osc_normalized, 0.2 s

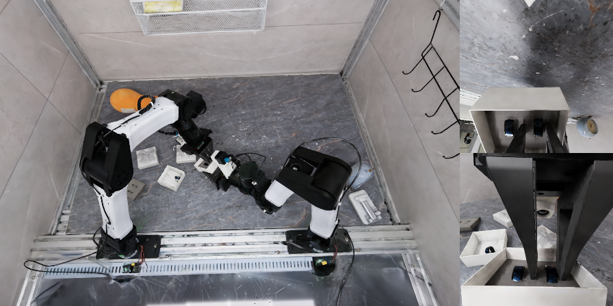R 248 33 78, 57 79 -22, 81 -59 0, 69. L 269 41 102, -33 -42 -85, 81 -59 -2, 21. Camera -122 -36 829, 49 1 -87, -3 -100 -2

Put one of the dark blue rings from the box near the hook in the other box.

[0.000, 0.000, 0.000, 0.000, 0.000, 0.000, -0.36, 0.000, 0.000, 0.000, 0.000, 0.000, 0.000, 0.71]
